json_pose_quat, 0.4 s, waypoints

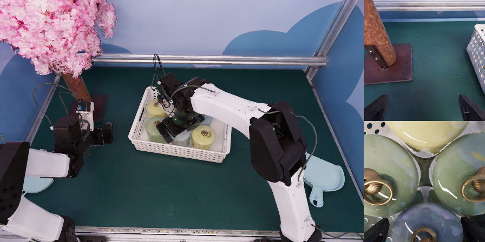R 353 14 82, 20 15 -97, 62 -79 1, 94. L 380 293 80, 89 -7 -44, -6 -100 3, 94. Camera -104 -6 751, 60 1 -80, 2 -100 0
{"right": {"position": [0.353, 0.014, 0.082], "rotation": [0.037, -0.938, -0.325, -0.118], "gripper": 0.094}, "left": {"position": [0.380, 0.293, 0.080], "rotation": [0.029, 0.849, -0.020, 0.527], "gripper": 0.094}}

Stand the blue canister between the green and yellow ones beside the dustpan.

{"right": {"position": [0.355, 0.013, 0.071], "rotation": [0.039, -0.939, -0.323, -0.113], "gripper": 0.081}}
